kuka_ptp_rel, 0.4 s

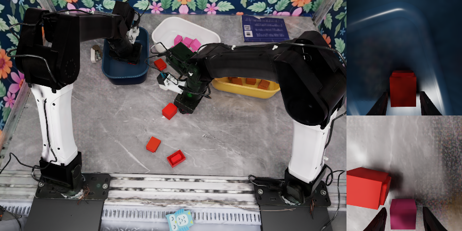R joints 47 114 76 -42 -2 -15, 270 -11 26, 8 15 -98, 88 -47 0, 51. L joints -13 122 86 -33 0 -1, 466 195 22, 33 -7 -94, -23 -97 0, 46. Camera -133 20 693, 48 2 -88, 3 -100 0

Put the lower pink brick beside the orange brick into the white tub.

R: PTP_REL {A1 0.06, A2 -0.01, A3 -0.07, A4 0.03, A5 0.01, A6 0.06}
R: GRIP(51.5)
L: GRIP(47.3)
